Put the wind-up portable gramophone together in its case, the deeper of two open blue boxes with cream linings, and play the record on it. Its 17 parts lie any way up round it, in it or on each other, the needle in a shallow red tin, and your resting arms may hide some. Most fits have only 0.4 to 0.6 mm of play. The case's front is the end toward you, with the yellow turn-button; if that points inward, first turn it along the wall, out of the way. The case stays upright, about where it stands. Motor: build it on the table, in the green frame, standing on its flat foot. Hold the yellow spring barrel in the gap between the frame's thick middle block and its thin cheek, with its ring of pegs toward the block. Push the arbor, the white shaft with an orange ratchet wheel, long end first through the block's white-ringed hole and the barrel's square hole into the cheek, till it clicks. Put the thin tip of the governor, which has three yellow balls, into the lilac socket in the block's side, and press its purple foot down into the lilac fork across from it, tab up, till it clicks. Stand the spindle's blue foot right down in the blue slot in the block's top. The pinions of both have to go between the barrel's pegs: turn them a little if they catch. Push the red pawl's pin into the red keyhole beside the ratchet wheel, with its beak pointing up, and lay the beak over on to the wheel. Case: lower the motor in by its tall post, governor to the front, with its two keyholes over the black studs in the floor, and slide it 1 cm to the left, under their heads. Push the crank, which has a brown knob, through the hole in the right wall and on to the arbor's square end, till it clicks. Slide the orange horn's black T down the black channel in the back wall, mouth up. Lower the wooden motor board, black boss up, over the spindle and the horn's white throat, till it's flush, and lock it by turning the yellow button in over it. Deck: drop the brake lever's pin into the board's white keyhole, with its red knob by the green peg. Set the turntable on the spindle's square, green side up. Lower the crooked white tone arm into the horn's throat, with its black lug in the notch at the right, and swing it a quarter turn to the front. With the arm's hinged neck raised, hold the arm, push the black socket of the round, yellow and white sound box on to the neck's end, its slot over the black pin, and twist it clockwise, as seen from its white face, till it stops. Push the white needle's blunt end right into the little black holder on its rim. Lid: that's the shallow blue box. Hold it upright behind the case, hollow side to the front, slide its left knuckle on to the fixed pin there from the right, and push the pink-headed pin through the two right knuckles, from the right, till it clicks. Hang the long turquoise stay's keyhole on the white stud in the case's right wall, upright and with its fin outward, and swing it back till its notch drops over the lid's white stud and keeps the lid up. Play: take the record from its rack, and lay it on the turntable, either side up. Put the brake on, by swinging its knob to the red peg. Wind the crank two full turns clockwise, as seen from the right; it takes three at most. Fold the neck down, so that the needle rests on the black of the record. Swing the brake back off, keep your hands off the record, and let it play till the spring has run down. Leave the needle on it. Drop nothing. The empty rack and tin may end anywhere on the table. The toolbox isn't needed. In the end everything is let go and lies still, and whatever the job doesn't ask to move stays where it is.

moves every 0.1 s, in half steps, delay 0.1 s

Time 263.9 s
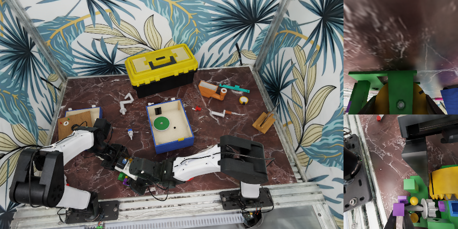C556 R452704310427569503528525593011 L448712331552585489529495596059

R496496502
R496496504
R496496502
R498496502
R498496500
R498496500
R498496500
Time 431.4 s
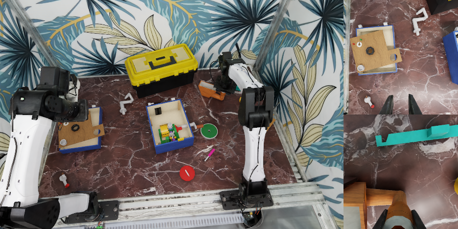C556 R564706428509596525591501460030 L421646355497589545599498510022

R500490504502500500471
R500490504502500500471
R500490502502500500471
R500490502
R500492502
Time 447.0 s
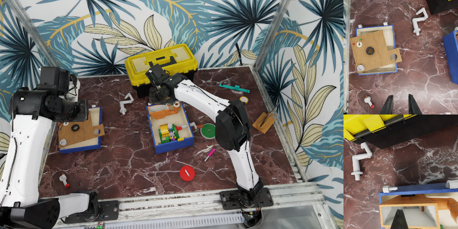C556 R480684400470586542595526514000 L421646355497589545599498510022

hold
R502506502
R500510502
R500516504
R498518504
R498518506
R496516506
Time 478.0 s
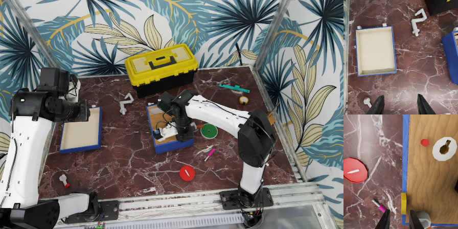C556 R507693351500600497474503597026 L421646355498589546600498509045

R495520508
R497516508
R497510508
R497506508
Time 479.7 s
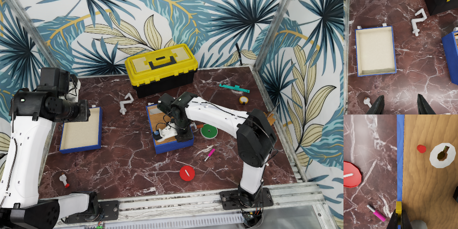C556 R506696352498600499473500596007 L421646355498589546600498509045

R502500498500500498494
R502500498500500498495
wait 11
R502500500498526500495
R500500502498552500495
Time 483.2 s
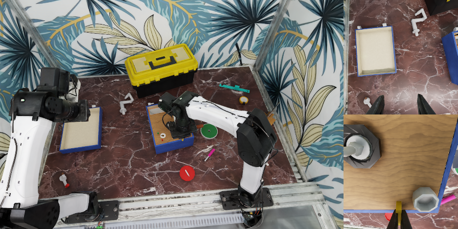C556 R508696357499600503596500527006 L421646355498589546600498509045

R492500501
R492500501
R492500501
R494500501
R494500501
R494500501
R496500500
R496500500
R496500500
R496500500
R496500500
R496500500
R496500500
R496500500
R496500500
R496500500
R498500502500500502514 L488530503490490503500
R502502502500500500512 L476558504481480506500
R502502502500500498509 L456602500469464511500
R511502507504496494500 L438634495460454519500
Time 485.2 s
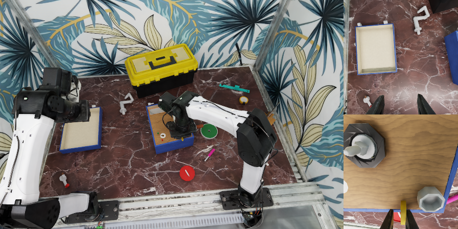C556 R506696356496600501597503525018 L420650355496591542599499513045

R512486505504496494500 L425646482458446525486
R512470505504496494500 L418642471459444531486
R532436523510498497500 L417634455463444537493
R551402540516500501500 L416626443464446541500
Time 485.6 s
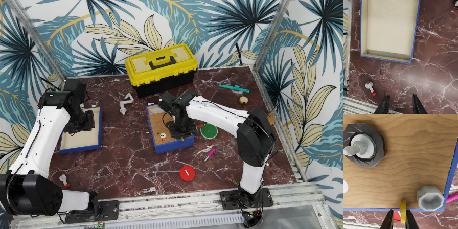C556 R507695356496600501597503524018 L411674353480597515593515533031

R587382559526502506500 L416618425464448547500
R627368567534504507500 L415610413464450551500
R652364557538502503500 L418598397465454555500
R655368545540500499500 L419588385465460559500
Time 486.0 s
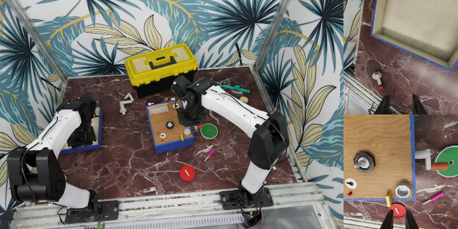C556 R516680366487599510598511516018 L401695342461591488578540548031

R656378527543498494500 L432560398473470554500
R659384515543500488500 L445536419480478547500
R663388494546502482500 L460510452489488533500
R664390480546504478500 L472498470494492524500
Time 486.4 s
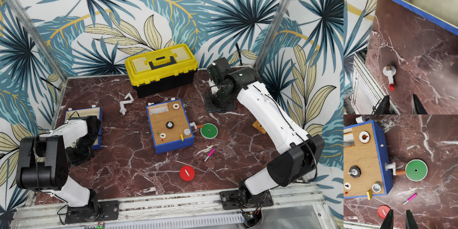C556 R538661371483594529598515510018 L393707329447579469561561551031

R637412473538502475500 L480492476493496517500
R609434471528500472500 L484492475491498513500
R566464479516494475500 L486494473489498511500
R543480488510494477500 L488494473487500509500
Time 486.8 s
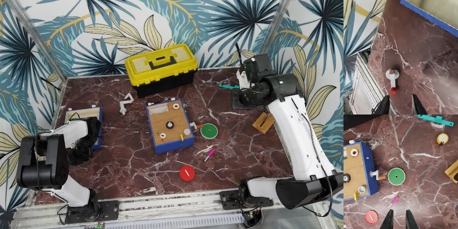C556 R556648369487588546599511506018 L392707329443577469556563554031

R533486491508496481500 L490494475487500507500
R529486492508496481500 L494494479490500503500
R529486492507498483500 L497496486492500501500
R529486492507498483500 L499498492
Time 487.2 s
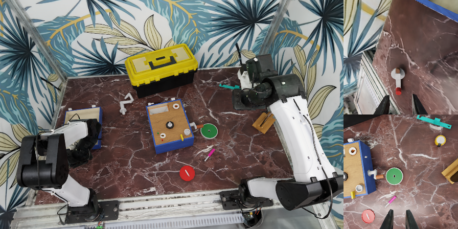C556 R557648368488588547599509509018 L390706326441573467554567551031

R527486492507500485500 L500498496
R521488494505500488500
R512492499503502492500
R506498502
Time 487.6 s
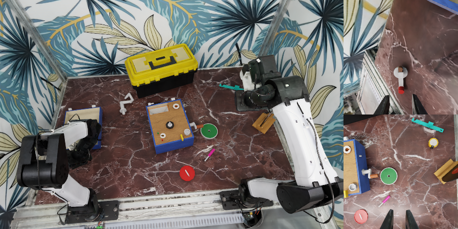C556 R560646367493587549599503510018 L390706325441573465554568550031

hold
R498504502
R496504502
R496504502
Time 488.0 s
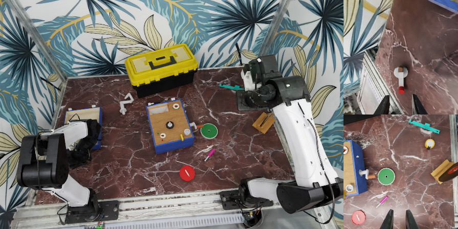C556 R561646367495587549600501509018 L390706325441573465554568550031

R496504502
R498504502
R498504502
hold
R498502500
R498502500
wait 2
L487516493502500500500
L477528484502500502500
L470536479
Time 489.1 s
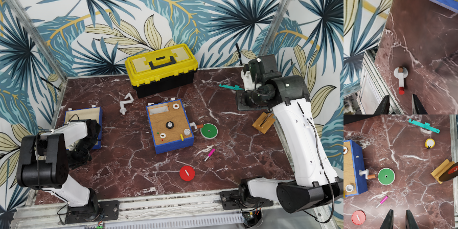C556 R561646367495587549600501509018 L389707324441573464554568550031

L476524494506502504500
L478518504508504505500
L477516508509504507500
L478516502507504507500
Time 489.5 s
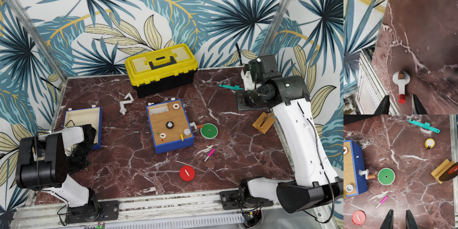C556 R561646367495587549600501509018 L386712321443573463554568550031

L478514502505504506500
L483508507505504506500
L483508507505504506500
L484510505505504506500
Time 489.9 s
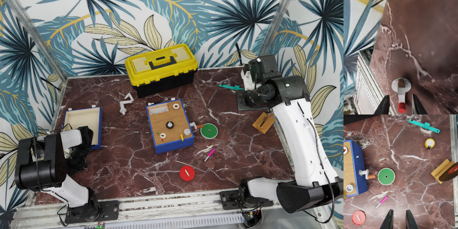C556 R561646367495587549600501509018 L384714320442573464554568550031

L482512500503502506500
L484510503504502504500
L488506505504504504500
L492504505504504504500
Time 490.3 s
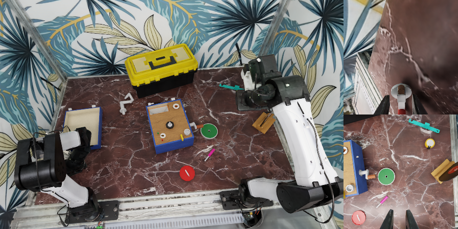C556 R561646367495587549600501509018 L382715319442573464554567551031

L494502503501504506500
L494500503501502506500
L494498503501502506500
L496500504
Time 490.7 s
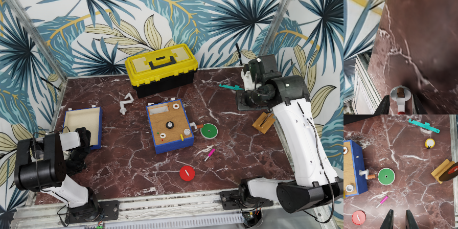C556 R561646367495587549600501509018 L382716320441573465554567551031

hold
hold
hold
hold
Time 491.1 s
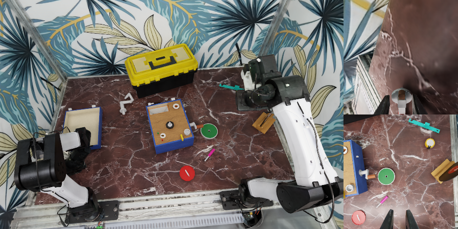C556 R561646367495587549600501509018 L381716320440572466553568551031

L500500498500500500479
L500500498500500500479
L500500500500500500490
hold
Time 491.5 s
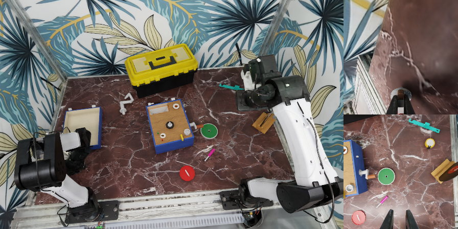C556 R561646367495587549600501509018 L381716320440572466553568551010

hold
hold
L500500500500500500490
L500500500500500500490
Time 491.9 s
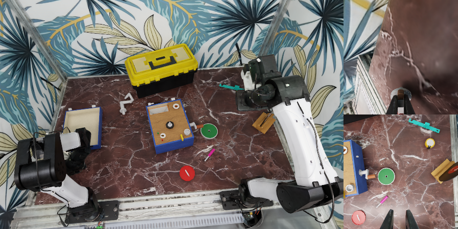C556 R561646367495587549600501509018 L381716320440572466553568551009

L500500500500500500492
L500500500500498500492
L500500502500500500492
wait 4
L500482502
L500464500
L508428519500508494492
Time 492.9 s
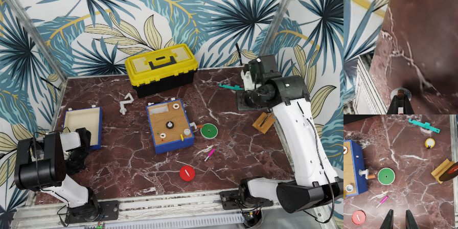C556 R561646367495587549600501509018 L381715320440572465553569550009

L517396538499516488492
L544406576492538475492
L568436596481558464492
L594468598469570457492
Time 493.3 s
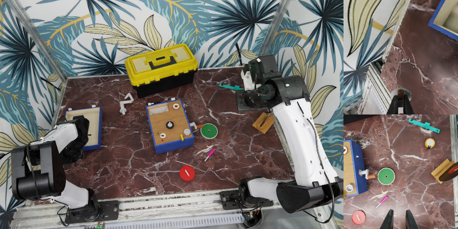C556 R561646367495587549600501509018 L384701331438575475560565546009

L606482595466574455492
L619486590466576455492
L625484587469578457492
L636482576469580457492
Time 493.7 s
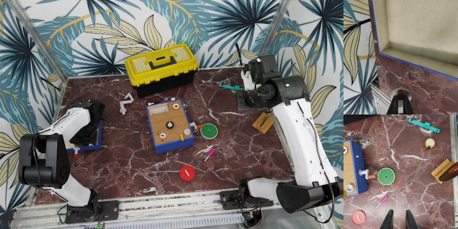C556 R561646367495587549600501509018 L400697349445583488582556510009

L641484568469582459492
L650482555471582461492
L655482545471584463492
L660482531471584465492
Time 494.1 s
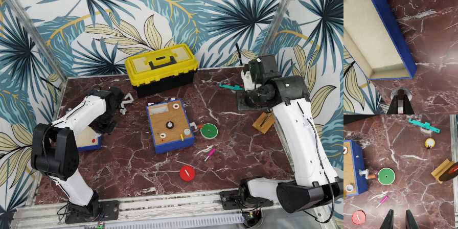C556 R561646367495587549600501509018 L422693362457590499586540469009

L663480522473584466492
L664480506473586468492
L665480496475586468492
L668478482474586470492
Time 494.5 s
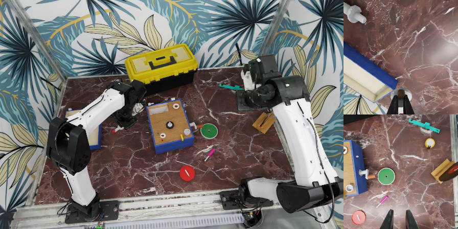C556 R561646367495587549600501509018 L448690368471596505569524431009

L669478474474586470492
L666478460476586470492
L661478449476586470492
L629494447478574474492
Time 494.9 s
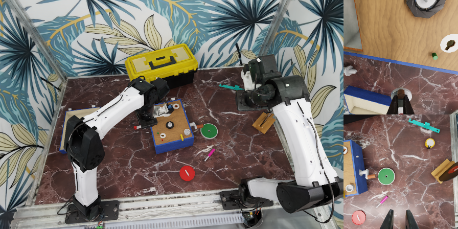C556 R561646367495587549600501509018 L474686365486599507535511407009

L604510451482560478492
L561524465485538485492
L538528481489522487492
L523522492493512489492
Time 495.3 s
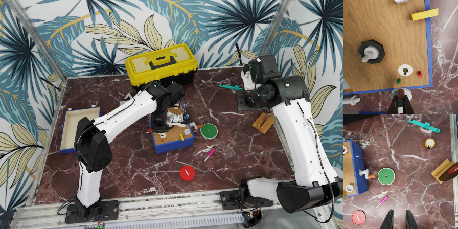C556 R561646367495587549600501509018 L487686359494600503509504400009

L519516494495508492492
L518510496495506492492
L517508493495504492492
L517508493495504492492
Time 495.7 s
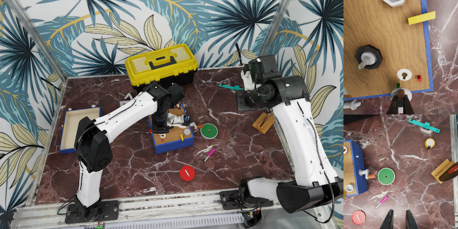C556 R561646367495587549600501509018 L488688359494600503506503400009

L515508493495504492492
L513508493495504494492
L508506495496502496492
L506502497
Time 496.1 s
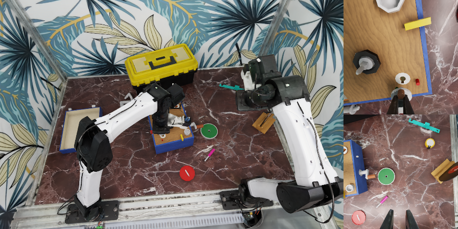C556 R561646367495587549600501509018 L489688358497600501505501400009

hold
hold
hold
hold
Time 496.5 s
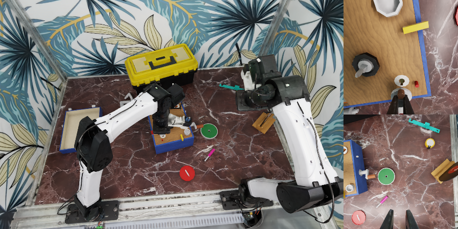C556 R561646367495587549600501509018 L490689358498600500505501400009

L502506500498500500492
L504512500
L504512500
L502512502
L502510502
L502506502
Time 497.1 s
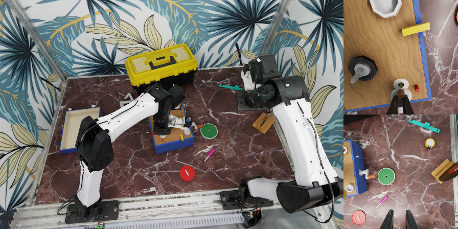C556 R561646367495587549600501509018 L490691358498600499505499400009

L502504502
hold
hold
hold
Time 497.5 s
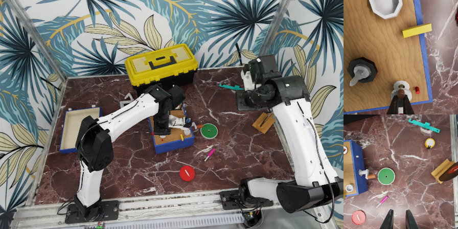C556 R561646367495587549600501509018 L490691358498600500505500400009

hold
L500504500498502500492
L500506500
L500510500
L500512502
L500514502
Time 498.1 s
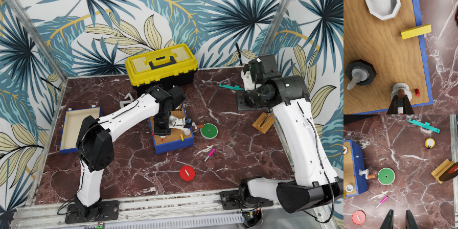C556 R561646367495587549600501509018 L490692358498600499504499400009

L500516502
L500518502
L500514502
L500508502
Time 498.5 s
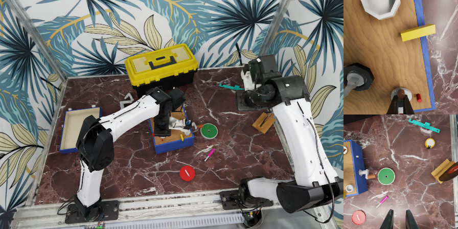C556 R561646367495587549600501509018 L490694358498600499504499400009

L498508502
L500500500
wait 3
R491524517493512507500 L502500502500500500514
R479548532485524515500 L502500502500500500512
R466588551474544524500 L502500502500500500510
R451614564467560529500 L502496502
